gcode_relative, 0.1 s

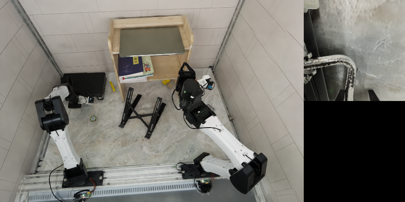R 350 -219 413, 99 -13 3, -3 -2 100, 52. L 462 400 17, 23 0 -97, -97 5 -23, 25. Camera -182 -38 956, 56 -4 -83, -7 -100 0

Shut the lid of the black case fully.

T1 G91 G1 X0.0 Y0.0 Z0.0 A0.0 B0.0 C0.0 S51.8
T2 G91 G1 X0.0 Y0.0 Z0.0 A0.0 B0.0 C0.0 S24.3
